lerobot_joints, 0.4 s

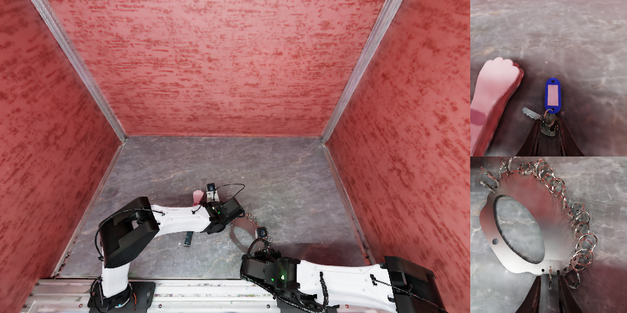R joints 78 59 18 -34 31 62, 123 -161 23, 56 11 -82, 19 -98 0, 17. L joints -57 116 68 -24 -42 -64, 312 27 22, 69 18 -71, 23 -97 -3, 19. Camera -53 -61 798, 64 -1 -77, 0 -100 1
{"right_j1.pos": 77.8, "right_j2.pos": 58.7, "right_j3.pos": 18.5, "right_j4.pos": -34.0, "right_j5.pos": 30.6, "right_j6.pos": 62.1, "right_grip.pos": 18, "left_j1.pos": -57.0, "left_j2.pos": 116.3, "left_j3.pos": 67.9, "left_j4.pos": -24.1, "left_j5.pos": -42.0, "left_j6.pos": -63.6, "left_grip.pos": 19}

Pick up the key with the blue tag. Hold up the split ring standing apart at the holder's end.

{"right_j1.pos": 78.3, "right_j2.pos": 59.2, "right_j3.pos": 18.5, "right_j4.pos": -34.0, "right_j5.pos": 31.2, "right_j6.pos": 62.6, "right_grip.pos": 4, "left_j1.pos": -57.0, "left_j2.pos": 116.3, "left_j3.pos": 67.9, "left_j4.pos": -24.0, "left_j5.pos": -42.0, "left_j6.pos": -63.6, "left_grip.pos": 6}
